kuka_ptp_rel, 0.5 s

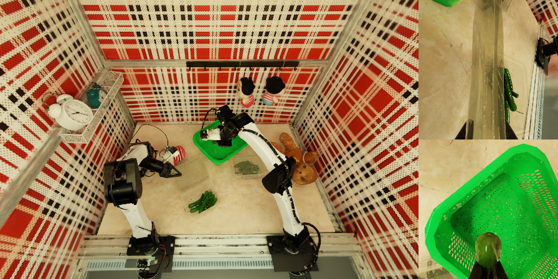R joints 34 132 142 -76 -2 -58, 432 2 198, 31 28 -91, 95 1 32, 11. L joints 7 108 73 -75 55 60, 292 206 119, -9 -85 -52, -64 -36 68, 27. Camera -118 59 880, 64 -1 -77, -1 -100 1

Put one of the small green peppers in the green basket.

R: PTP_REL {A1 -4.52, A2 7.83, A3 -7.09, A4 17.83, A5 1.06, A6 -0.89}
R: GRIP(10.2)
L: GRIP(26.2)
